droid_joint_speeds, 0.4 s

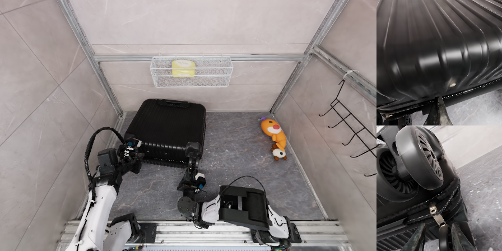R joints 79 129 53 70 84 35, 237 53 101, 100 -8 -2, -8 -88 -47, 35. L joints 15 55 31 -17 33 25, 295 290 167, 75 -36 -55, -42 -91 2, 0. Camera -48 63 802, 64 0 -77, 0 -100 0

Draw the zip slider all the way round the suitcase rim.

[-0.07, 0.01, 0.02, -0.09, -0.05, 0.04, 0.63, 0.00, 0.00, 0.01, 0.00, -0.01, -0.01, 1.00]
